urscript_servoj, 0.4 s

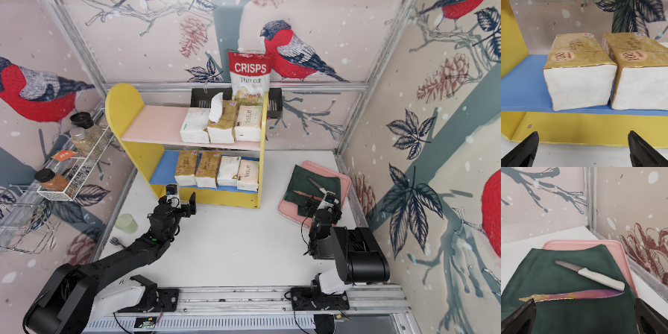R joints -1 88 10 65 23 7, 343 -375 114, 89 -40 -21, -42 -91 -4, 94. L joints -24 66 19 33 -19 -4, 343 216 174, 97 -7 -24, -7 -100 -2, 87. Camera -112 -53 899, 64 -1 -77, -1 -100 0
servoj([-0.0227, 1.5359, 0.1781, 1.1422, 0.3932, 0.1254]) # right
rq_move(0) # right
servoj([-0.4192, 1.1570, 0.3387, 0.5744, -0.3341, -0.0664]) # left
rq_move(18) # left

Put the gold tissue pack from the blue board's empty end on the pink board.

servoj([-0.4239, 1.1846, 0.3950, 0.5520, -0.3588, -0.0810]) # left
rq_move(19) # left
